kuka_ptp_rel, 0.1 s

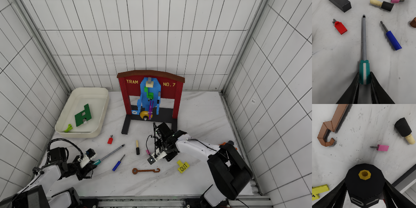R joints 38 90 52 -34 -1 -92, 257 -104 41, 23 20 -95, 73 61 31, 69. L joints 22 62 16 -29 40 68, 191 265 15, 43 -52 -74, -78 -62 -1, 22. Camera -120 -62 880, 64 0 -76, 0 -100 0

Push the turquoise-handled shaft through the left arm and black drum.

R: PTP_REL {A1 -0.04, A2 -0.72, A3 1.00, A4 -1.58, A5 -0.01, A6 0.01}
R: GRIP(28.5)
L: PTP_REL {A1 0.01, A2 -1.49, A3 1.32, A4 -2.79, A5 0.05, A6 0.08}
L: GRIP(0.0)
